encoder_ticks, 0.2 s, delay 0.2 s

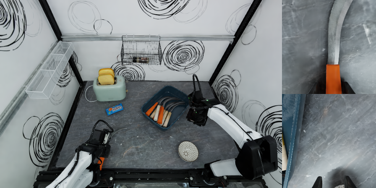R joints 14 81 64 -61 10 43, 276 -262 148, 24 -13 -96, -50 -87 -1, 31. L joints -12 46 14 -39 -2 -1, 154 277 15, 34 -4 -94, -19 -98 -3, 31. Camera -132 68 872, 65 -2 -76, -1 -100 1
2211,2966,2771,1356,2166,2541,31,1910,2567,2205,1607,2020,2039,31

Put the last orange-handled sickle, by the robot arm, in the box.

2211,2966,2771,1356,2166,2541,31,1915,2557,2187,1622,2039,2042,31
